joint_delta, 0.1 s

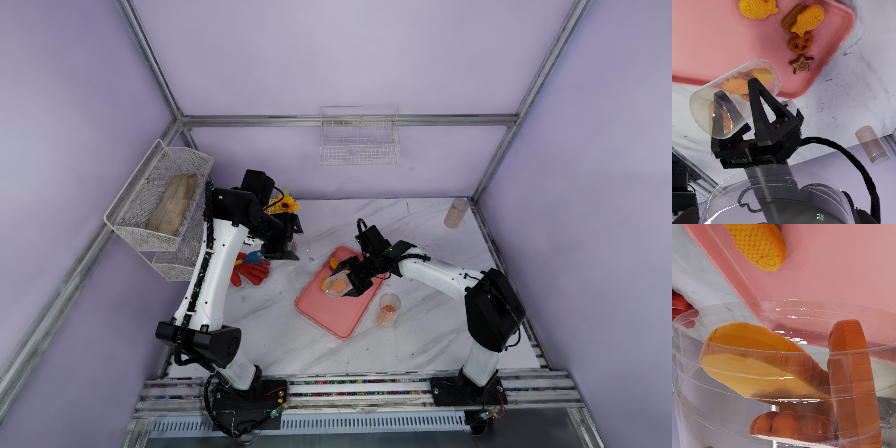R joints 39 105 77 -32 -38 98, 272 51 125, -8 72 -69, -77 -48 -42, 63. L joints -14 95 118 -94 25 -97, 291 163 312, 20 -48 -86, 95 -12 29, 66. Camera -118 67 899, 63 -1 -78, -2 -100 0

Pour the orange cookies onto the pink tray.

R491425427595507301488 L500500500500500500484
